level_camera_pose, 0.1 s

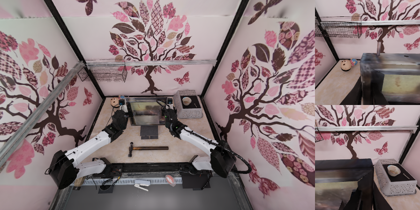R 73 593 507, 3 10 99, 100 -1 -3, 18. L -226 592 499, -1 12 99, 100 0 1, 18. Camera 899, -1 76 65, 100 1 0
R518648377503510599600499497018 L443648375499512599600500501018

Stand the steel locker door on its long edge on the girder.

R518640372499489599600499501000 L443640370497489599600501503000
